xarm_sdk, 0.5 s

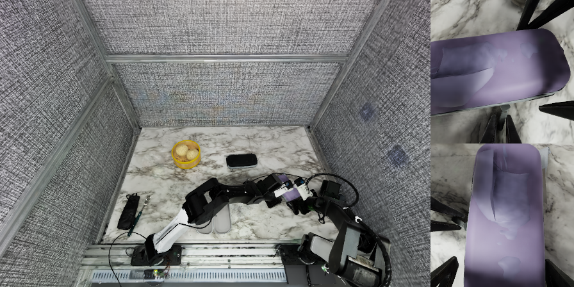R 227 -325 39, 50 28 -82, 44 -90 -3, 91. L 247 -247 27, 19 -68 -71, -96 -27 0, 11. Camera -125 60 905, 63 0 -77, 0 -100 -1
right.set_servo_cartesian([227.1, -325.4, 39.1, -177.8, -35.0, 25.0])
right.set_gripper_position(839)
left.set_servo_cartesian([246.9, -246.8, 27.2, 179.8, -44.9, -74.2])
left.set_gripper_position(97)

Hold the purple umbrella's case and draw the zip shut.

right.set_servo_cartesian([235.7, -327.2, 27.3, -179.1, -34.4, 24.7])
right.set_gripper_position(850)
left.set_servo_cartesian([244.8, -246.8, 23.4, 179.4, -45.3, -73.9])
left.set_gripper_position(86)
